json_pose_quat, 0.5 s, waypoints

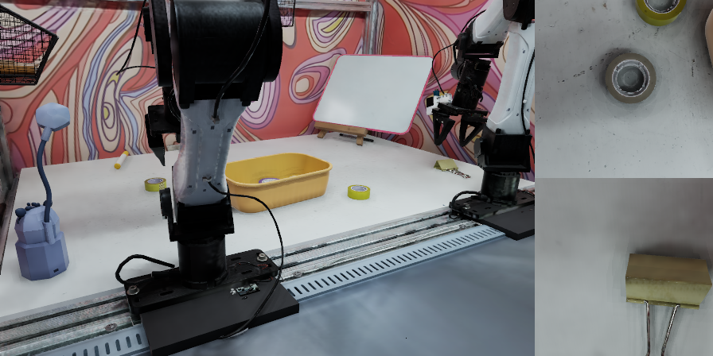R 213 -417 83, 12 10 -99, -13 -98 -12, 77. L 203 268 131, 45 -8 -89, -16 -99 1, 62. Camera -461 437 320, 85 -42 -32, -45 -89 0
{"right": {"position": [0.213, -0.417, 0.083], "rotation": [0.056, -0.994, 0.067, -0.058], "gripper": 0.077}, "left": {"position": [0.203, 0.268, 0.131], "rotation": [0.023, 0.969, -0.075, 0.236], "gripper": 0.062}}

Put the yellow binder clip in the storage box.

{"right": {"rotation": [0.052, -0.995, 0.062, -0.061], "gripper": 0.076}, "left": {"position": [0.192, 0.269, 0.123], "rotation": [0.019, 0.971, -0.090, 0.220]}}
